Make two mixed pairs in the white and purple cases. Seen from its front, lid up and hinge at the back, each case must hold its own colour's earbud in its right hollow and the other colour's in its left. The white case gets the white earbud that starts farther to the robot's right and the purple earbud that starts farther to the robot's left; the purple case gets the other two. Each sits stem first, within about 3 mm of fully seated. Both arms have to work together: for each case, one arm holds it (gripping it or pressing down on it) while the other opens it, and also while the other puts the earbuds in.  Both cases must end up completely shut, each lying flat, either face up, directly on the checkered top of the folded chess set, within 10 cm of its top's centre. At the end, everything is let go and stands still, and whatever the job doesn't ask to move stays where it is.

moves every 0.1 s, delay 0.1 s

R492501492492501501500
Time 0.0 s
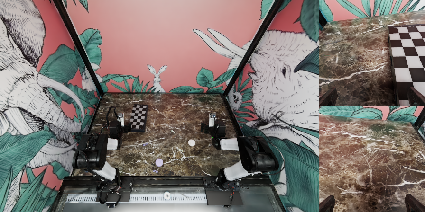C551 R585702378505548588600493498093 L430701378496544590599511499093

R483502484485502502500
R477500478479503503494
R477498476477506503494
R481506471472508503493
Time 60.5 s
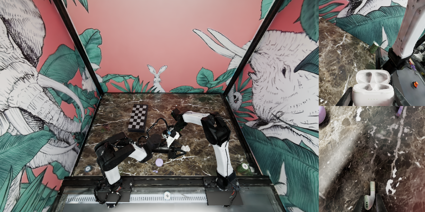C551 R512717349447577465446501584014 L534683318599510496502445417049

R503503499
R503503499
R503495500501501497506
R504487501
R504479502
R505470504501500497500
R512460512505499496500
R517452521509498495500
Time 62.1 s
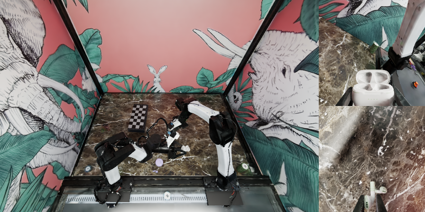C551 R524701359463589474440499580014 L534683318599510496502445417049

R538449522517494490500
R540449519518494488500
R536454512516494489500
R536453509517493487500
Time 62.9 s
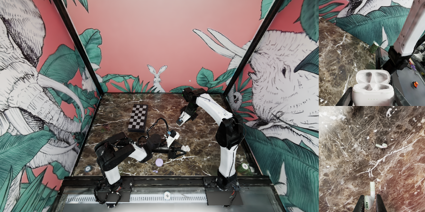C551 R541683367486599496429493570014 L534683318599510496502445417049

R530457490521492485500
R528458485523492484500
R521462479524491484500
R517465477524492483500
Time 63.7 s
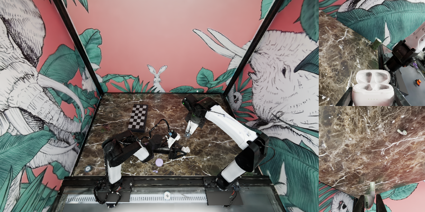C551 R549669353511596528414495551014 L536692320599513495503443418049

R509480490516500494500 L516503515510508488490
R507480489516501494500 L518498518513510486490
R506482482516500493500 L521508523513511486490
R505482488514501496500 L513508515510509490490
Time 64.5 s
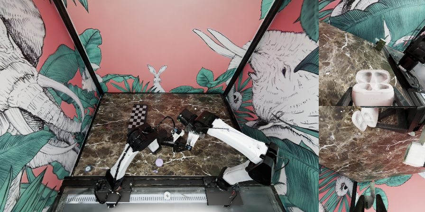C551 R550668342521588543411499545014 L545701332598502483486454413049

R499495503509503503500 L498478508507511495490
R500494505508504503500 L497482501504510497490
R500493505507503503500 L498481502503508498490
R500492505507503503500 L498480504503506497490
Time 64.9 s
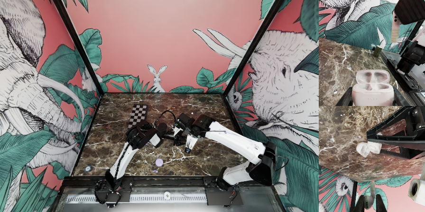C551 R549671341523586545411500545014 L546693339596495473473464411049

R500493504506502503500 L498480505503505498490
R501493504506502503500 L498479505503504497490
R501493504506502503500 L498478505502504498490
R501493504506502503500 L498477505503503497490
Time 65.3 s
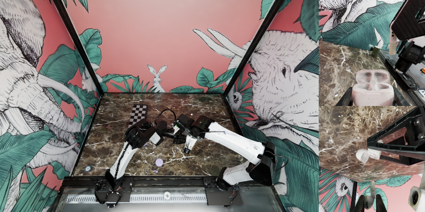C551 R548672341522586545411499545014 L546691340595495470470465411049

R500492504506502503500 L499476505503503497490
R501491504506502502500 L499476504503503497490
R501490504506502502500 L499478504502502497490
R502490505506502502500 L499480503502501498490
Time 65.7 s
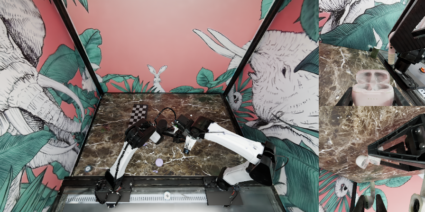C551 R547673340522586546411499545014 L546690341594494468468467411049

R503490505505503502500 L499481502
R503490505505503502500 L499481502
R503490505505502502500 L499482502502501498490
R503491504505502502500 L499485502
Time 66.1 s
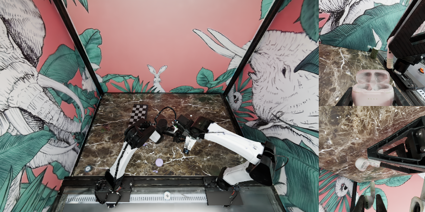C551 R547673341522586546411499545014 L546688341594494467467467411049

R502492503504501502500 L499492502
R501494502503501502500 L500498501
R500497501
hold
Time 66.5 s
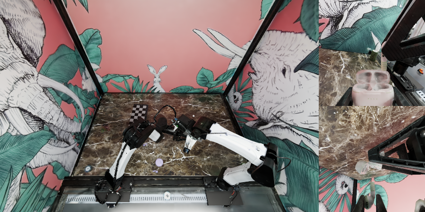C551 R548671341521584549411495546014 L546685341594493466466469411049

hold
hold
R501502500500503502500
R502504500501507504500
R501507500502508505500
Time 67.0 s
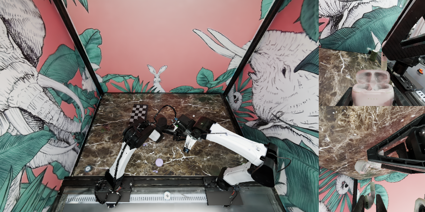C551 R548671341521584550412495547014 L546685341594493466466469411049

R501510499501508505500
R501512498501507504500
R500511499501507504500
R499509499501505503500
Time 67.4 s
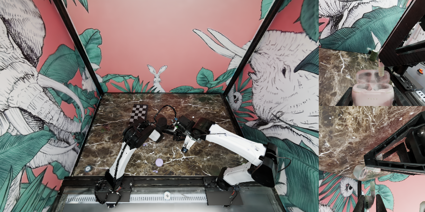C551 R548673341521584550416490553014 L546685341594493466466469411049

R498507499501503503500
R498507499
R499508498
R498507498
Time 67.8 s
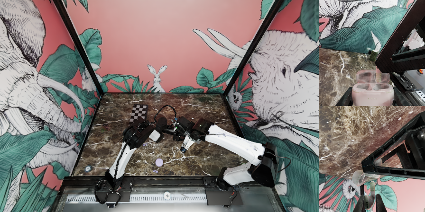C551 R548675341521584550418487556014 L546685341594493466466469411049

R498506498
R498506498
R498507498
R498507497
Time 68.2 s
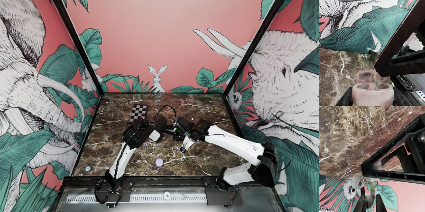C551 R547676341521584550419486557014 L546685341594493466466469411049

R498507498499501500500
R498506498499502500500
R499506498500506502500
R499507499501509504500
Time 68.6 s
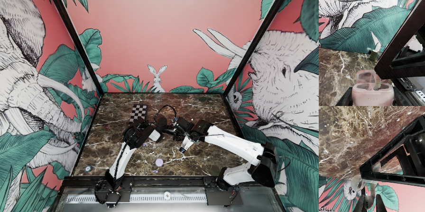C551 R547677341521584550420485558014 L546685341594493466466469411049

R498507499502511506500
R498507499502512506500
R499507499502512506500
R498507499502512506500
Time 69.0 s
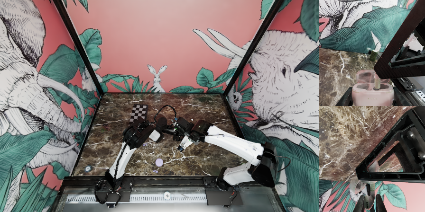C551 R547677341521584550426479564014 L546685341594493466466469411049

R498507499501510505500
R498508499500509504500
R498509498499505502500
R498509498499503500500
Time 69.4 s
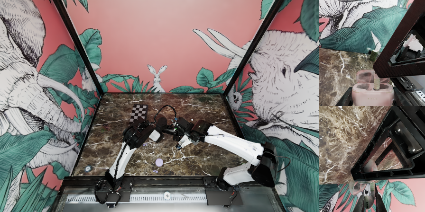C551 R547677341520584551436472572014 L546685341594493466466469411049

R498510498498500499500
R497511498498498497500
R497512498497496496500
R496513498497495495500
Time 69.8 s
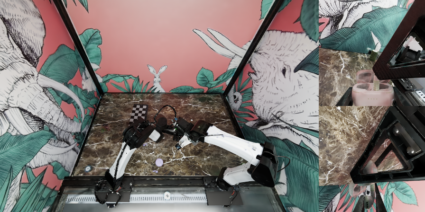C551 R546678341521584551437471572014 L546685341594493466466469411049

R496512497497495496500
R497511497497496497500
R498508498497497497500
R498507498497497498500
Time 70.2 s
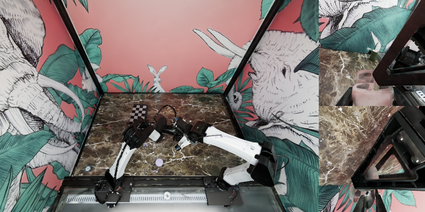C551 R546679341521583551436473571014 L546685341594493466466469411049

R499507498497497498500
R498507498497498498500
R499507498497498498500
R499506498
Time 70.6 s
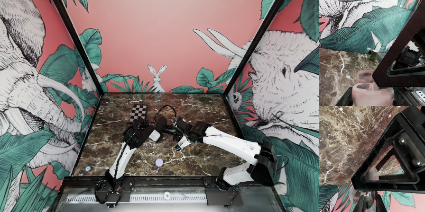C551 R546679341521583551435473571014 L546685341594493466466469411049

R500504498
R500503499
hold
hold
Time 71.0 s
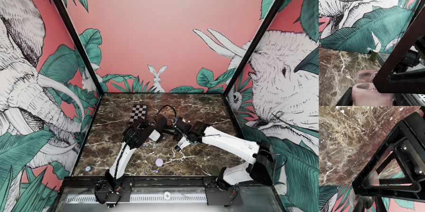C551 R545680341521584550433475570014 L546685342594494467466468411049

hold
R500500500500500500514
R500500500500500500507
R501495501
R503491501
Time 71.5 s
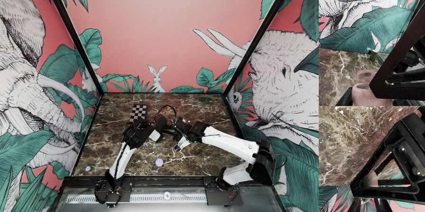C551 R545681341521584550433475570023 L546685341594493466466469411049

R503491501
R501490501
R501491501 L498510494499498502490
R501491501 L495520488498496504490
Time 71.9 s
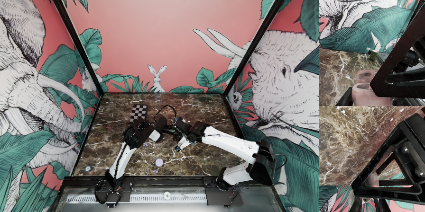C551 R545681341521584550433476570022 L546685341594493466466469411049

R499481502500501502500 L494531478497494507490
R497471504499502503500 L496536473497492508490
R495464505499503504500 L500534470499491508490
R498474503499502503500 L502522480501492505490
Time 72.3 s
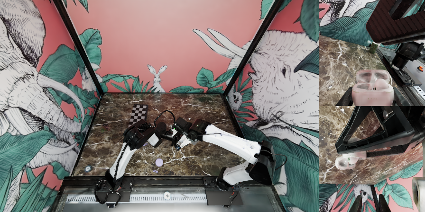C551 R544675341520585549433475570022 L543695334595499470472461412049

R489488505495504504500 L509516481502491505490
R479498509492505507500 L516513480502489506490
R466500515491507510500 L521517473500488509490
R473499511493506510500 L516513478500491508490
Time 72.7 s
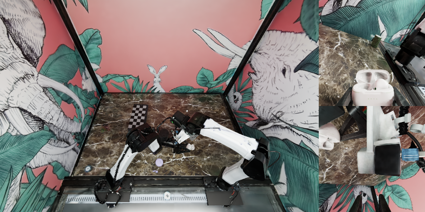C551 R539671344518588544436477573022 L547702326597505477481459411049

R472499509493507511500 L520506484500490507490
R471500508492507512500 L524501487500489507490
R464501512491508513500 L531499484500488508490
R472502509493507510500 L527496485500492506490
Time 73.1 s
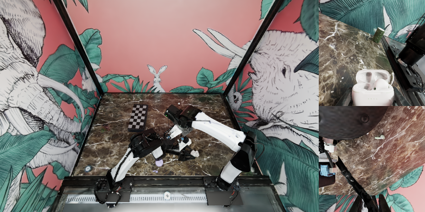C551 R531672347512592537440477577022 L553706319598512482489457411049

R470505506492508511504 L523495490499492505490
R466506504491509512500 L519495496499491505490
R461507506490509514500 L518495498499491505490
R458512503489510514500 L513493498499494503490
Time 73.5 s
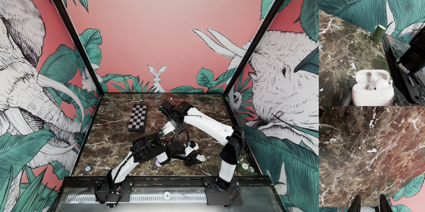C551 R521674351506595529447478582025 L561707313597518486495456410049

R459515499488510515500 L507492498500496502490
R459515497489510515500 L502492502500497501490
R457517494489509515500 L501491503
R454519493490509516500 L501489503
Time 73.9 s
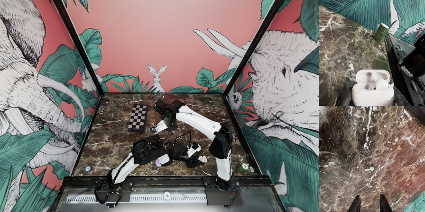C551 R509680352497599517457484589025 L564708312597521490500455411049

R451520493490509517500 L501488502
R461513494493507514500 L501489502
R461514493493507514505 L501494501
R460515491493508514505
